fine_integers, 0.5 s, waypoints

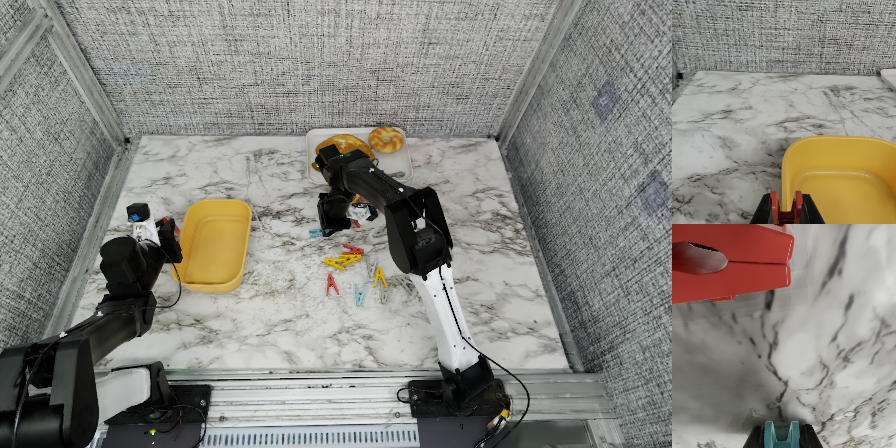R 411 -37 14, -5 26 -96, -99 -17 1, 15. L 346 315 142, 97 -5 -24, -4 -100 6, 15. Camera -158 -32 886, 56 -3 -83, -2 -100 2
41082,-3651,1423,-22622,19084,3127,1540,34614,31526,14178,24190,140,18925,1516

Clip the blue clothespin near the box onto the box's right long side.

41464,-2715,4890,-23850,16592,220,0,34613,31525,14178,24189,139,18926,0
